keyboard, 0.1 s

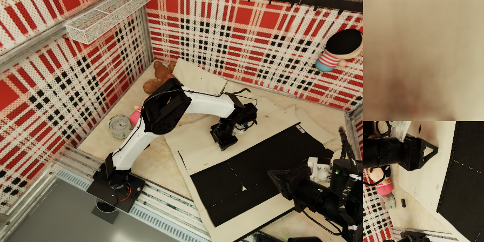R 254 489 183, -37 63 68, 38 77 -51, 0. L 164 677 385, -1 100 -1, 43 -1 -90, 45. Camera 700, 0 80 60, 100 0 0

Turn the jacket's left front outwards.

L> d1 x45
